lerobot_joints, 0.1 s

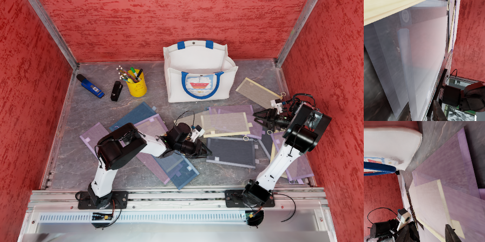R joints -36 124 78 -67 -66 -25, 354 -376 66, 40 82 -40, -17 -36 -92, 39. L joints -54 120 54 33 41 -67, 188 -144 32, -16 -89 -42, -8 -42 91, 22. Camera -142 -30 982, 47 0 -88, -1 -100 -1
{"right_j1.pos": -36.2, "right_j2.pos": 124.4, "right_j3.pos": 78.5, "right_j4.pos": -67.2, "right_j5.pos": -65.8, "right_j6.pos": -25.4, "right_grip.pos": 41, "left_j1.pos": -54.1, "left_j2.pos": 120.0, "left_j3.pos": 53.8, "left_j4.pos": 33.2, "left_j5.pos": 40.9, "left_j6.pos": -66.5, "left_grip.pos": 23}

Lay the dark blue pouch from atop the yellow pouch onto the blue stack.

{"right_j1.pos": -36.2, "right_j2.pos": 124.4, "right_j3.pos": 78.5, "right_j4.pos": -67.2, "right_j5.pos": -65.8, "right_j6.pos": -25.4, "right_grip.pos": 42, "left_j1.pos": -54.1, "left_j2.pos": 120.0, "left_j3.pos": 53.8, "left_j4.pos": 33.2, "left_j5.pos": 40.9, "left_j6.pos": -66.5, "left_grip.pos": 25}
